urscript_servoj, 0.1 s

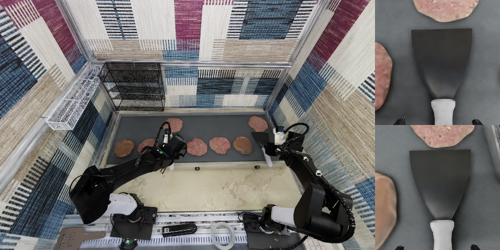R joints -15 75 45 -16 -11 -11, 354 -372 130, 70 0 -72, 0 -100 0, 53. L joints -39 74 46 -28 -31 -37, 297 174 129, 69 11 -72, 13 -99 -2, 53. Camera -133 55 865, 63 4 -77, 7 -100 1
servoj([-0.2698, 1.3028, 0.7829, -0.2825, -0.1982, -0.1965]) # right
rq_move(108) # right
servoj([-0.6863, 1.2872, 0.7948, -0.4890, -0.5493, -0.6422]) # left
rq_move(109) # left

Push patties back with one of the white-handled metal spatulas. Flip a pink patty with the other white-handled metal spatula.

servoj([-0.2964, 1.3625, 0.6842, -0.1333, -0.2242, -0.2254]) # right
rq_move(109) # right
servoj([-0.7117, 1.3480, 0.7018, -0.3509, -0.5647, -0.6730]) # left
